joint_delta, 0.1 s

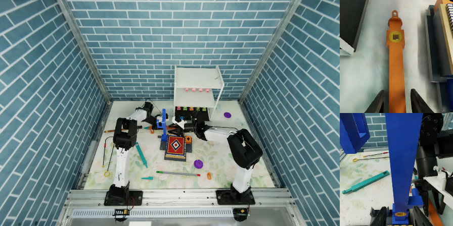R joints 30 109 63 21 -52 -21, 352 49 151, 9 96 -26, 100 -10 0, 37. L joints -11 135 102 -45 46 73, 452 91 30, 0 -73 -68, -100 0 0, 37. Camera -122 58 892, 63 -1 -78, -1 -100 0

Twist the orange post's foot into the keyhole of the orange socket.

L493505488530497482501
